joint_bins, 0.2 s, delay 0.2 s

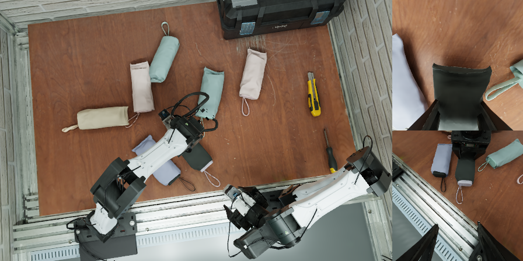R joints 115 54 36 -59 39 71, 28 -116 126, 49 42 -76, 64 -77 -1, 70. L joints -53 118 83 -56 -7 -84, 241 15 39, 9 7 -99, 52 -85 -1, 51. Camera 67 4 1193, 17 -3 -98, -15 -99 1

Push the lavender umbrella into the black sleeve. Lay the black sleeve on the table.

128 128 128 128 128 127 189 129 130 128 129 128 130 111
